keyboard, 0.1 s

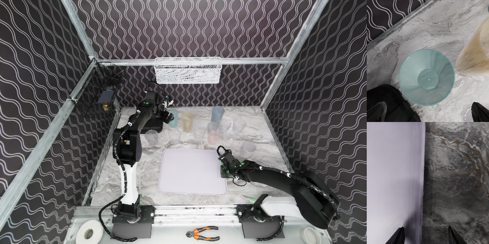R 241 861 337, -1 92 38, 100 1 1, 44. L -110 733 661, 42 76 49, 76 0 -66, 94. Camera 881, -1 77 63, 100 1 0

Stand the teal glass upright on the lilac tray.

R> d4 r11 s5 k1 l1
